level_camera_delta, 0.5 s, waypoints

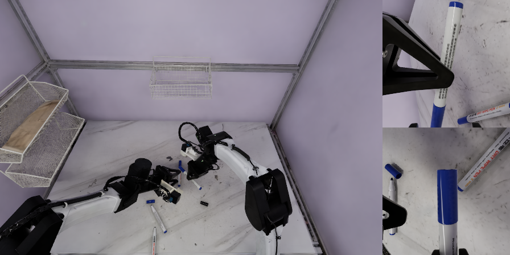R 15 713 389, -48 87 -11, 67 45 60, 12. L -45 700 379, 75 47 46, -26 86 -44, 36. Camera 823, 2 73 68, 100 -2 0

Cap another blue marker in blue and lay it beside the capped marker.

R499538536503540464488 L478509463447473495501
